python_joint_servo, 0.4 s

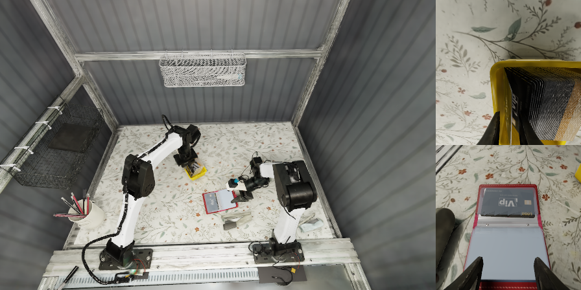R joints 7 105 50 -39 -52 -96, 245 -138 25, -15 78 -61, 98 19 0, 54. L joints -30 136 123 -78 -2 -60, 401 81 58, 0 4 -100, 49 -87 -3, 21. Camera -137 -67 886, 63 -1 -78, -4 -100 -1
right.servo_j([0.118, 1.832, 0.873, -0.682, -0.911, -1.678])
right.gripper.move(0.054)
left.servo_j([-0.524, 2.367, 2.148, -1.356, -0.035, -1.044])
left.gripper.move(0.021)

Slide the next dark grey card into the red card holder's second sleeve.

right.servo_j([0.115, 1.840, 0.865, -0.671, -0.866, -1.677])
right.gripper.move(0.055)
left.servo_j([-0.523, 2.344, 2.135, -1.345, -0.033, -1.043])
